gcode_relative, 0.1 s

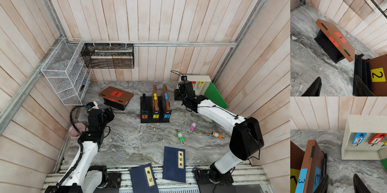R 461 -169 208, 82 -7 -57, -6 -100 4, 42. L 336 293 185, 89 -4 -46, 24 -81 54, 53. Camera -106 90 878, 62 -3 -78, -4 -100 1

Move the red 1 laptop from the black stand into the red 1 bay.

T1 G91 G1 X4.3 Y-7.0 Z-1.1 A0.2 B-1.2 C0.0 S41.9
T2 G91 G1 X3.6 Y-0.5 Z-3.6 A-1.1 B0.0 C0.7 S52.5
